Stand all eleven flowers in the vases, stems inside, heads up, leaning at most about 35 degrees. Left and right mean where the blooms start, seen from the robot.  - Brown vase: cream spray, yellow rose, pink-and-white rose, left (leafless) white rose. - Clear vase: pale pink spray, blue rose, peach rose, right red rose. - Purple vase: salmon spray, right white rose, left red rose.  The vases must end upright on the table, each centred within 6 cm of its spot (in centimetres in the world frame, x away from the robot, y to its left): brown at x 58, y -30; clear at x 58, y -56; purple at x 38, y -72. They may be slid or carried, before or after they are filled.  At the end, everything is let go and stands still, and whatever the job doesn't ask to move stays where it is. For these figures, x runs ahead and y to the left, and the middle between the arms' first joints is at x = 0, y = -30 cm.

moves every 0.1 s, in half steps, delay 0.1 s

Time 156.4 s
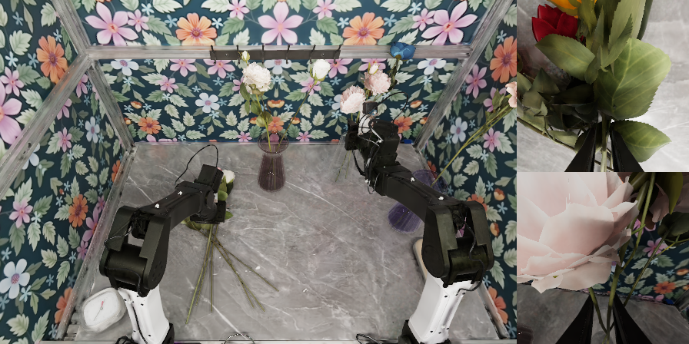C551 R574654428488519597599499512024 L458713376502597526600499497019

R497516506501498504500
R497512503
R496506501
R494502500
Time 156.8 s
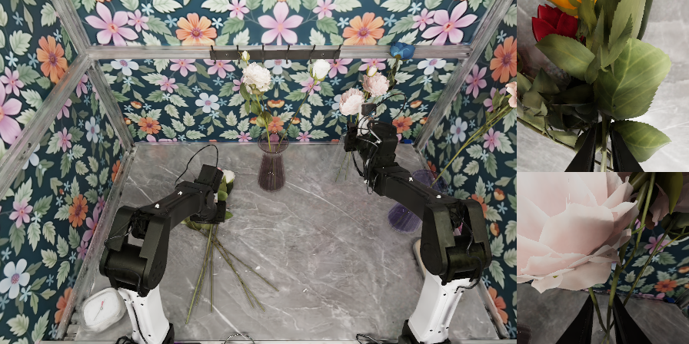C551 R574656428488520597599499512024 L458713376502597526600499497019

R494502500
R494502500
R496504498
R497504500
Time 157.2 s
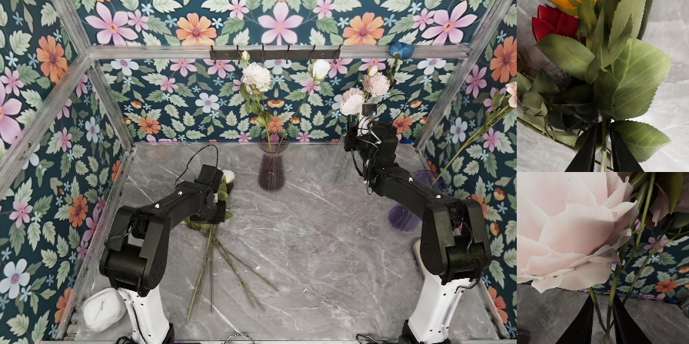C551 R574656428488519598599500512024 L458713376502597526600499497019

hold
hold
hold
hold
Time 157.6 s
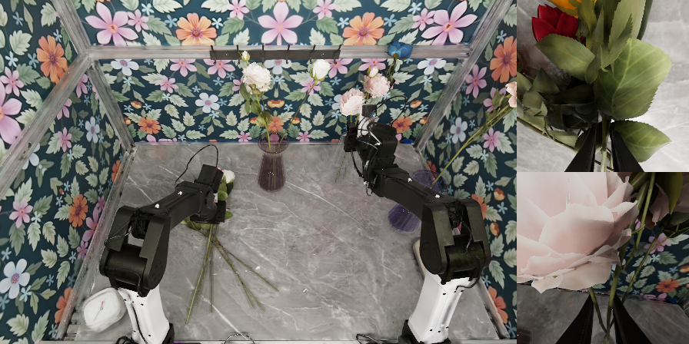C551 R574657428488518598599501512023 L458713376502597526600499497019

hold
hold
R500500500499500499528 L500498500500500500494
R500500500499500499528 L500498500500500500494
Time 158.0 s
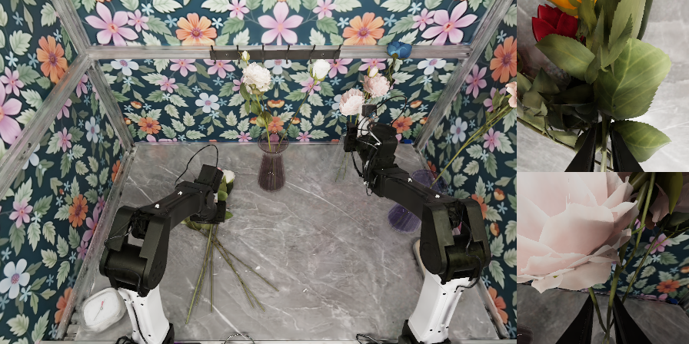C551 R574656428488518598599501512033 L458713376502597526600499497016

R500500500499500499517 L500498500500500500491
L500498500500500500493
L500498500500500500495
L500498500500500500495
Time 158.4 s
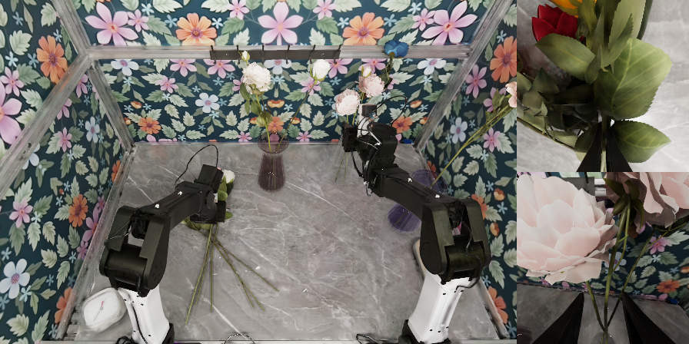C551 R574656428488518598599501513050 L458713376502597526600499497004

hold
hold
hold
hold
L500498500500500500504
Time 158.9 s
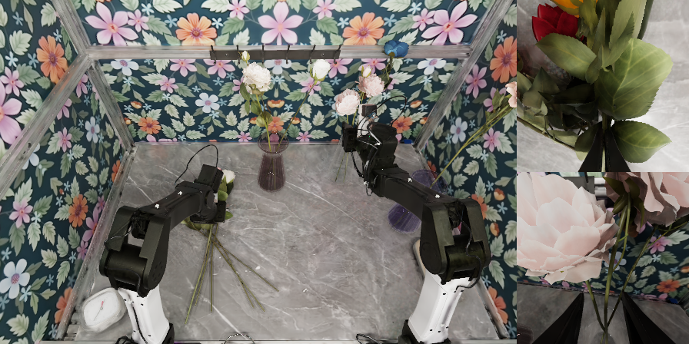C551 R574657428488519597599501512050 L458713376502597526600499497003

hold
R500496500
R500496500
R500494500
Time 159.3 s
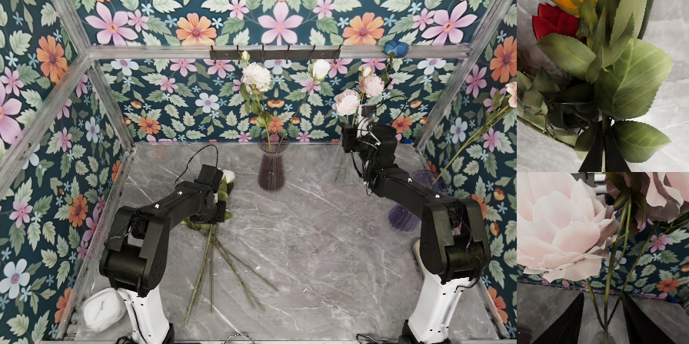C551 R574657428488519597599500513050 L458713376502597525600499497003

R500494500
R500494500
R500494500
R500494500
R500494500
R500494500
R500494500
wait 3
R503496475 L500470500510500499500
R508494451 L500440500518500499500
R507494446 L500438500520500500500
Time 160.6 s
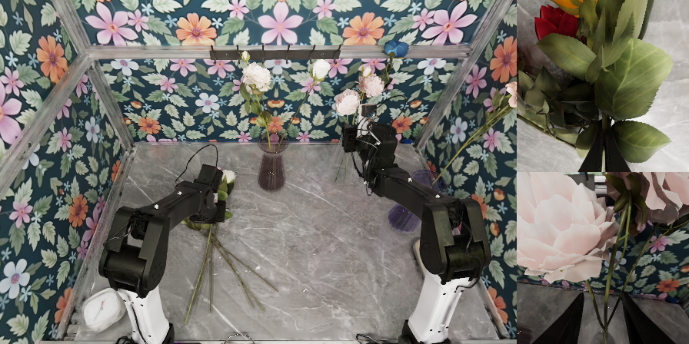C551 R574658427488521597599500513050 L458709376502596529600499497003

R510484438 L499432499520498500500
R509478437 L499438493518498502500
R509488437 L499448490516500502500
R506486436504496502500 L500438492518500502500
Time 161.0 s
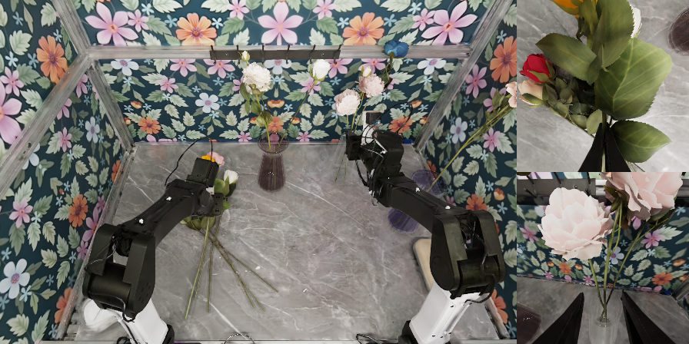C551 R576657417488521597599500512050 L458696376503591541600498497003

R502482438506494503500 L499432496518500502500
R500486436504492502500 L499430496516500502500
R495482436506488503500 L501422499516500502500
R490482440506482503500 L503410506517500500500
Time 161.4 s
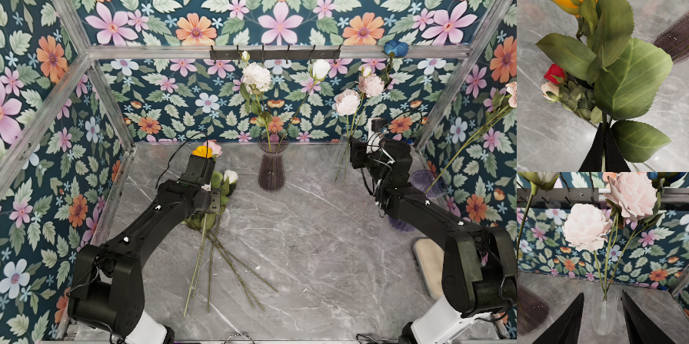C551 R576654410486520597599500515050 L457686374503588547600498497003

R486486439503480503500 L505400511520500500500
R487492454503482503500 L504424510514500500500
R481496454500480503500 L505428509516502499500
R477502453499474501500 L507426507517504498500
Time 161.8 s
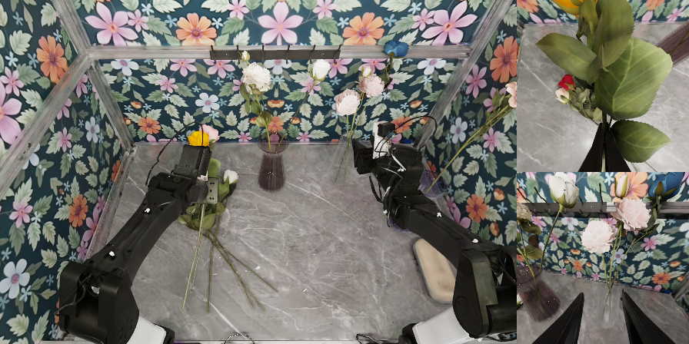C551 R575649403477516596597501523050 L457672375503584555600498497003

R473504446497470503500 L510412510524504496500
R477506453496476501500 L510420513523504495500
R473504451496472501500 L512414516527506494500
R469508447496470501500 L517412517530508494500
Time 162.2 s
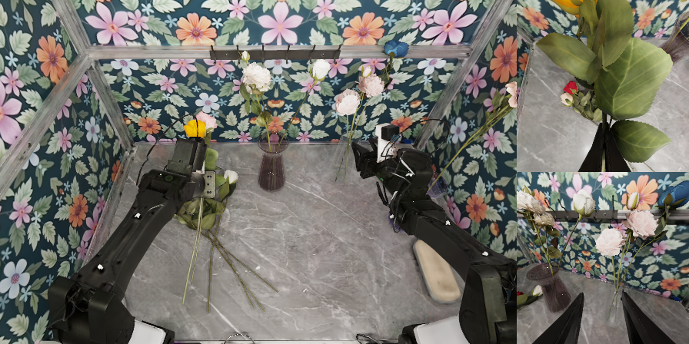C551 R572646398467514593594502533050 L457662375505579561600496497003

R469512441493466501500 L519404520534510490500
R466508435493464501500 L523390522540514490500
R463506435493462501500 L526380525546516487500
R463510435493462501500 L528380529547516486500
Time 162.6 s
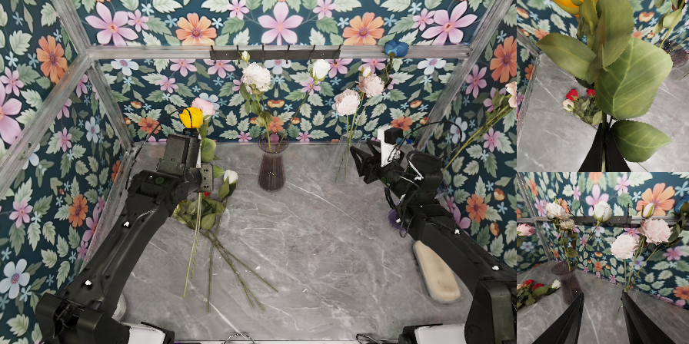C551 R568642392454513588589502546050 L458652374509572569600493495003

R463514435493462501500 L529378530547516486500
R463516435493462501500 L530374532548516484500
R465516437492462500500 L530372532548516484500
R465514437492462500500 L530368529550516486500
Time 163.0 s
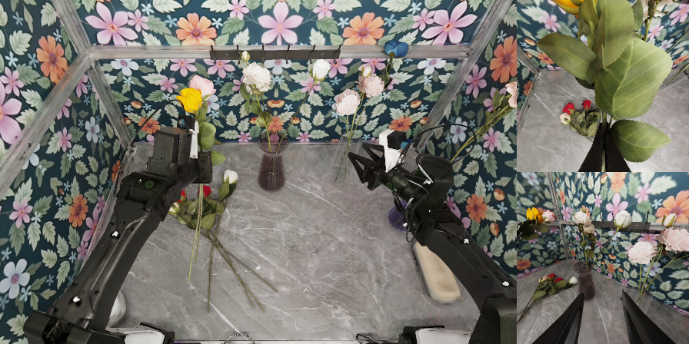C551 R564639384439510579579501561050 L460639375516559579599488489003

R466512435490462501500 L530362529551516484500
R466512435491462503500 L529358528553516486500
R468510437491464503500 L532356528553516486500
R469510438490464501500 L532356525553514486500
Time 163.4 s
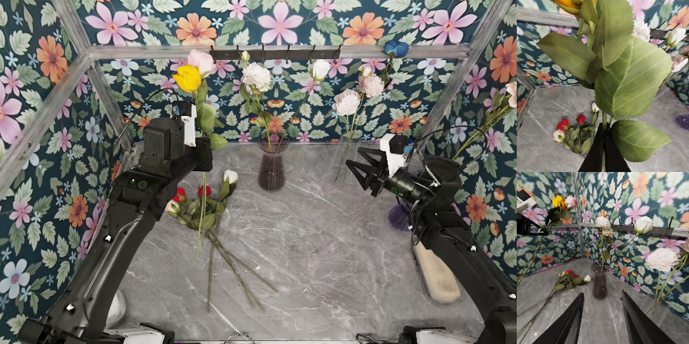C551 R559635377427509567568500574050 L463626377523545586597485482003

R469512438489464503500 L533354523553514486500
R477516453487472501500 L529384522544512488500
R477512453489472503500 L532388525543512490500
R477510450489472503500 L537390528541514488500
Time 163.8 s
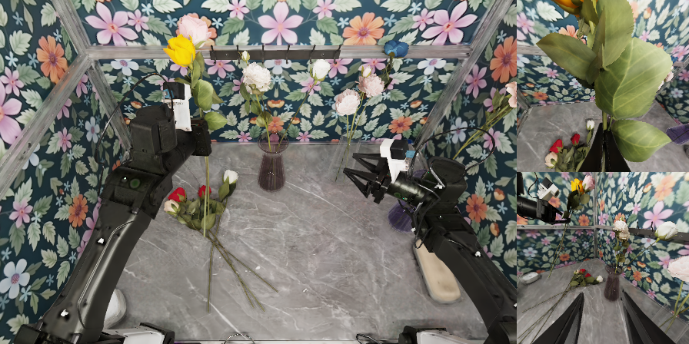C551 R554633370417509554555500584050 L465609379528526592596482476003

R476504446489468503500 L543378531544514488500
R480506456489474503500 L538394525540514490500
R479504454489474503500 L539390521540514490500
R477500453489472503500 L542388521540514490500
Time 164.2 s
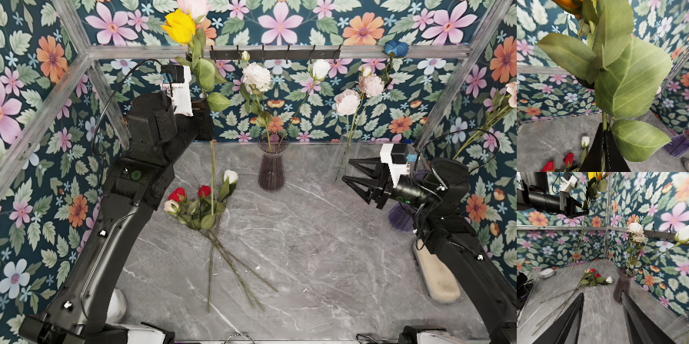C551 R551632365411508545545499589050 L468599381531515594594482472003

R474494447490470504500 L547376524543514487500
R478496457489474503500 L541398519537512490500
R482502470490482501500 L541400519537512490500
R490504484490490501500 L543398519538512488500
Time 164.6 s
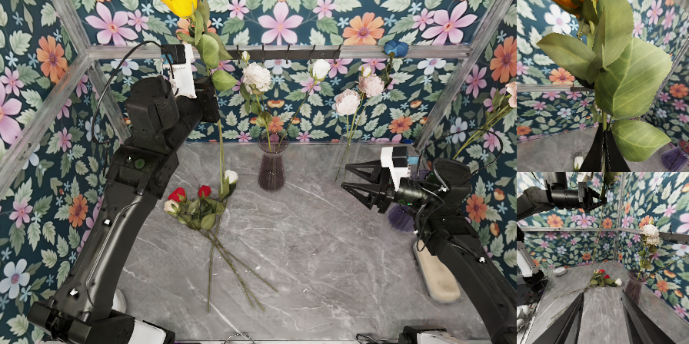C551 R548630360406507534534500594050 L472588384535502594592482466003

R493510490490494501500 L550384524543512487500
R495512491490496501500 L542408518536512491500
R496512493490496501500 L547422527536510491500
R496512496490498501500 L556432535537510490500
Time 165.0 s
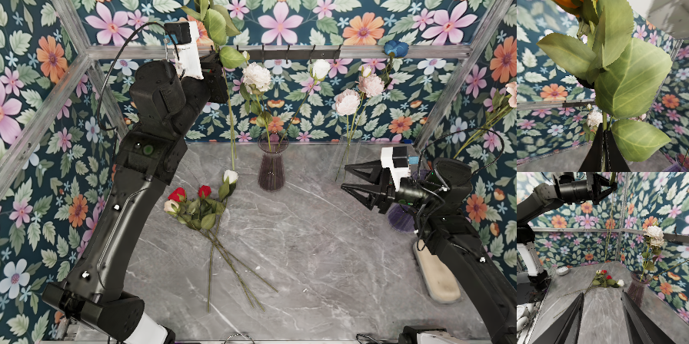C551 R547630358405507532532500595050 L477577387538490592590482461003

R497512497490498501500 L571448551537512490500
R499512499492500500500 L573468563534510490500
R500510500 L550478544528506492500
R500510500 L543480534527504494500
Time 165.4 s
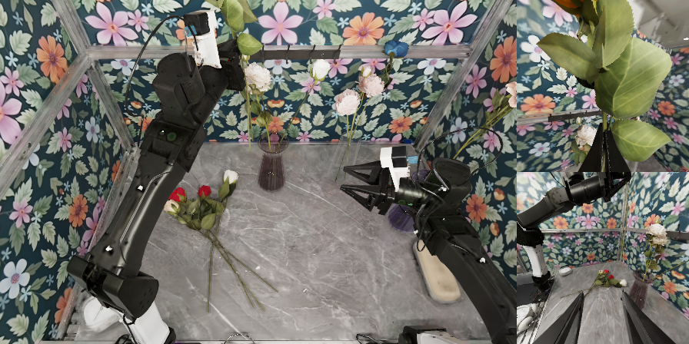C551 R547630358405508531531503595050 L487576397542481589588483455003

R501508501 L536472524528504492500
R501506501 L536472524528504492500
R501504501 L532480522524502494500
L528484521521502496500
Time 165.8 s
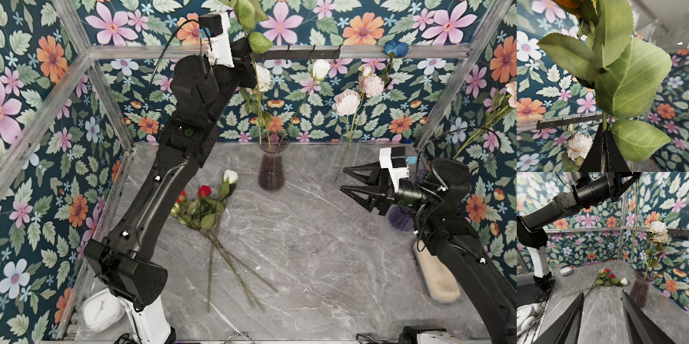C551 R547631358405508530531505595050 L491577401542476587587483453003

L524480516521500496500
L524478513521502496500
L524478513521502496500
L522482512520502498500
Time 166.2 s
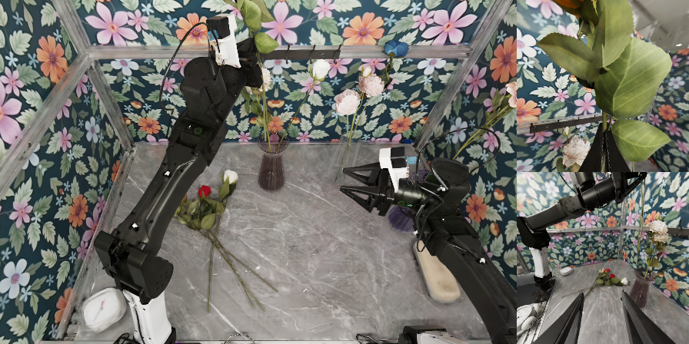C551 R547631358405509530531505595050 L494578404542474587586483453003

L522482512520502498500
L521482510520500498500
L521482510520500498500
L517480506520500498500
